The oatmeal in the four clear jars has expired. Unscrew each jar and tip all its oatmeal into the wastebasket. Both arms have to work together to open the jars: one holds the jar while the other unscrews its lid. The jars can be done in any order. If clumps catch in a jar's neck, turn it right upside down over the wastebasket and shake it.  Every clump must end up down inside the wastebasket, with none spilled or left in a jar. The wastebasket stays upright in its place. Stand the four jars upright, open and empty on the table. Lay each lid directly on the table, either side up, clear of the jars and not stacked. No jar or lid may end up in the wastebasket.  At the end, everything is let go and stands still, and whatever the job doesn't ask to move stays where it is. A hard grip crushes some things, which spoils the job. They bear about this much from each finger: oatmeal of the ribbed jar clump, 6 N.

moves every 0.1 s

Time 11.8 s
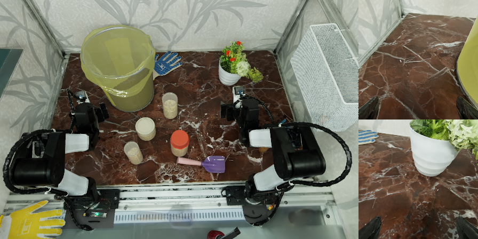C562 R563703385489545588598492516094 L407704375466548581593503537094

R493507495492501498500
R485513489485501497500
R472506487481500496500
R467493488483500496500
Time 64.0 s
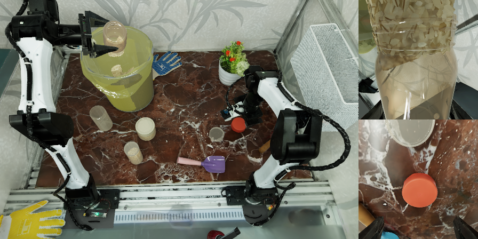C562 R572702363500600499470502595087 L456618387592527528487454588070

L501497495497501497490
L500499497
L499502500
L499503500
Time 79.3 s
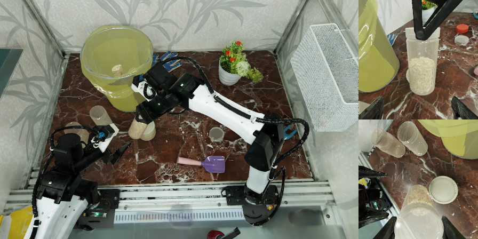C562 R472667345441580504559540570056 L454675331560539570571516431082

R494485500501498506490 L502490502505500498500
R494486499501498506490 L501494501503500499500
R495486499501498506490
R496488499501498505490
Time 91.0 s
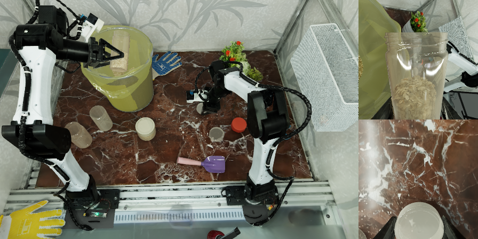C562 R530713380463593499494499600056 L457630378583550526556423469054

R506521498497501495522 L511485541488481497490
R506517498498501496522 L513483541487480495490
R507510496497501495520 L513486534488481494490
R507505494496501495500 L512487530489483494490
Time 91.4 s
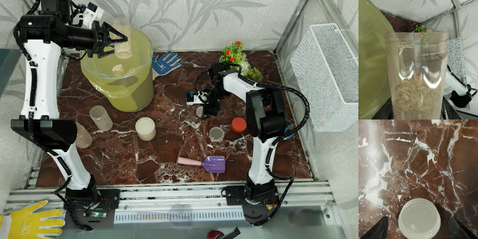C562 R530716379464593497494501600076 L460625386580550534556418490054

R507492495496501495500 L509492522478479489490
R507482496497501495500 L506495518470476485490
R506474499498501496500 L504500514466476483490
R505478501499501496500 L504501512476482488490
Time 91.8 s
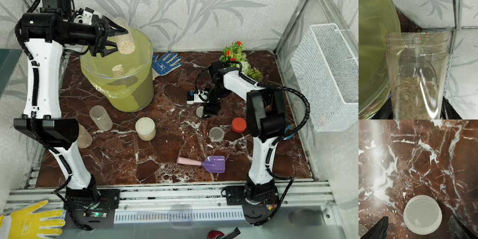C562 R531713378465593494494504600076 L461623388579549537543413524054

R505478501500501496500 L504501512480485489490
R505478501501501497500 L504501511482486491490
R505477502502501497500 L504500510483487491490
R505477503503501497500 L504498509486489492490
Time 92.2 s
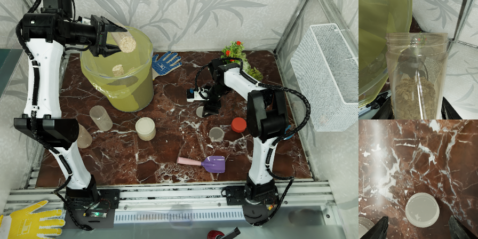C562 R531709378465594494495505600076 L461623389579549537529417548054

R504477503503501497500 L504498509488490493490
R504479503503501497500 L504498509490491494490
R504480503503501497500 L504498509490492494490
R505480503503501497500 L504498509491492494490
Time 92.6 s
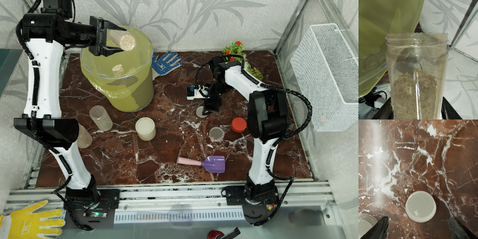C562 R531706379465593495495504600076 L461623389579549538519423561054

R505481503503501497500 L505498509494494496490
R505483503503501497500 L504499509479485489490
R505486503502501497500 L504499509464475482490
R505488502502501497500 L504499509469479484490
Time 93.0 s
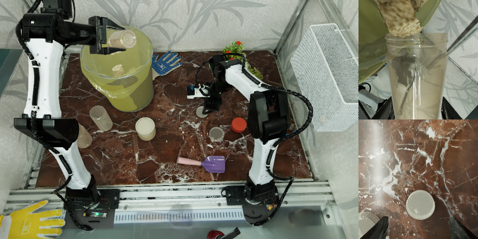C562 R531704379465594495495503600076 L462623389579549538500439579054

R504489503502501497500 L504499509480486490490
R504491502502501498500 L505499508492493495490
R503494501 L504500508497496498490
R502497500 L504502508
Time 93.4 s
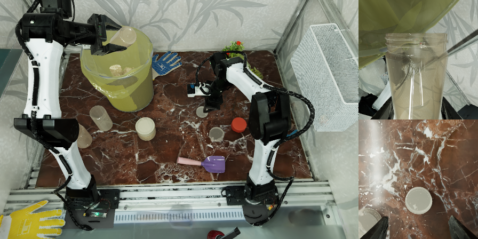C562 R531702379467594497495502600076 L462622389579548539488450586054

L504502507
L504502507
L503502506
L501502505
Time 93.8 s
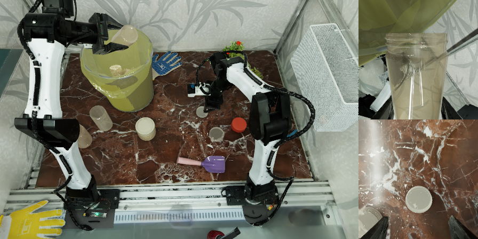C562 R532701379467594497496502600076 L463621390578548540488449585054

L500503504
L500502503
hold
L500498499
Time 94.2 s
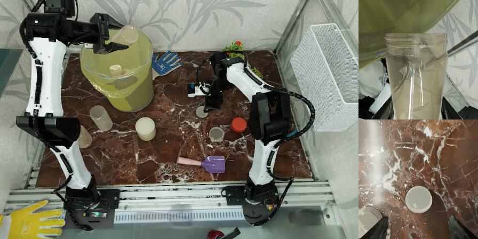C562 R532701379467594497496502600076 L463623392578548540488449585054

L500498498
L500499498
L500499498
L500499498
L500499498
L500499498
L500499498
L500499498
L500499498519512509490
L500499498537523518490
L500499498553532525490
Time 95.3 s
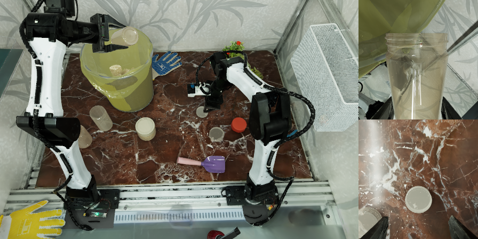C562 R532701379467594497496501600076 L463623392578549540502434576054

L500499498560537529490
L500497498565540531490
L500493498568542532490
L511493501558532526490
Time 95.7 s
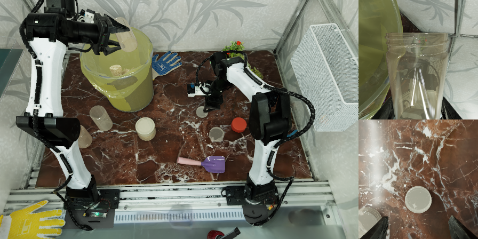C562 R532701379467594497496501600076 L462623391578549539545413521054

L521496506546522520490
L534503505535515515490
L540497503533511512490
L530489503529506508490
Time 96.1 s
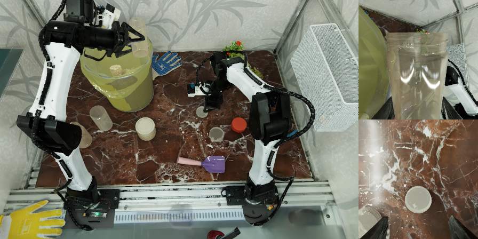C562 R532701379467594497496501600076 L474629391578551537559420487054

L529487501529504506490
L529488500530503504490
L526492500526502504490
L530493497526502503490
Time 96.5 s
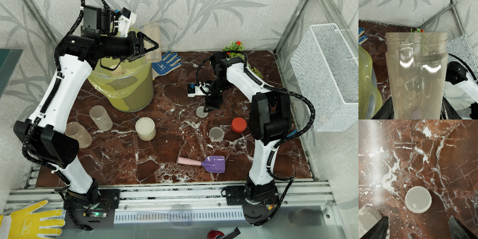C562 R532701379467594497496501600076 L484632388577548542562427469054

L530494495527502502490
L528497492526502501490
L528497490526502500490
L526497491527501500490
